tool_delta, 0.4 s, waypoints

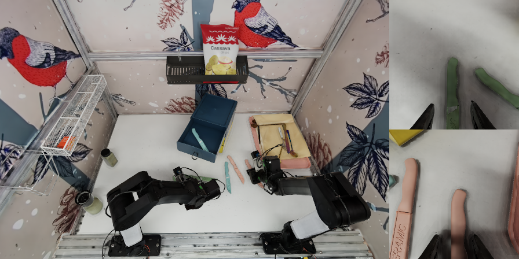R 289 869 452, -22 74 64, 95 0 32, 42. L -64 831 350, -36 72 59, 85 -1 52, 43. Camera 884, 0 77 64, 100 0 0

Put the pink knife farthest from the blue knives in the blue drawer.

R498502505498502501501 L484498542501500502499
